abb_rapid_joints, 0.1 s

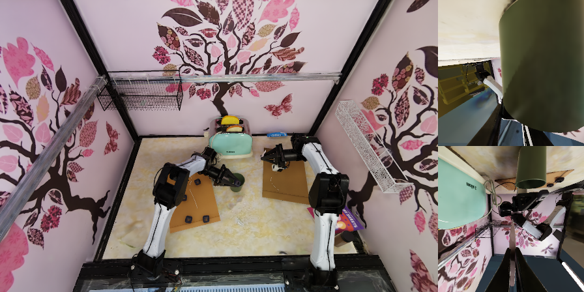R joints 1 136 123 -77 -78 90, 458 -129 208, -2 98 -22, -100 -2 0, 9. L joints -19 135 98 -46 79 -89, 372 2 107, -30 -93 -21, 93 -33 14, 30. Camera -85 39 907, 65 5 -76, 8 -100 0
T_ROB_R: MoveAbsJ [1.4,136.4,123.3,-77.5,-77.7,89.6], vmax, fine, tool0;
T_ROB_R: g_MoveTo 9.1;
T_ROB_L: MoveAbsJ [-18.6,135.5,97.9,-45.6,79.0,-89.3], vmax, fine, tool0;
T_ROB_L: g_MoveTo 29.9;

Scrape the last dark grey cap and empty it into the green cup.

T_ROB_R: g_MoveTo 0.0;
T_ROB_L: MoveAbsJ [-18.8,134.8,97.1,-44.7,82.8,-89.6], vmax, fine, tool0;
T_ROB_L: g_MoveTo 19.4;
